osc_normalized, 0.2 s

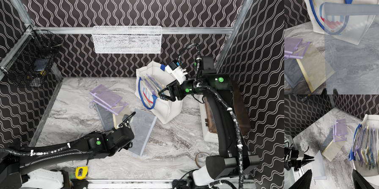R 317 -157 365, 36 74 -57, 76 -58 -28, 70. L 220 18 159, 69 -27 -67, -43 -90 -8, 12. Camera -129 -55 885, 63 0 -78, 0 -100 0

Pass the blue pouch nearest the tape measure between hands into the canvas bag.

[-0.147, 0.032, -0.033, 0.023, 0.018, 0.016, -0.51, 0.024, 0.059, 0.064, 0.019, -0.149, -0.151, 1.00]
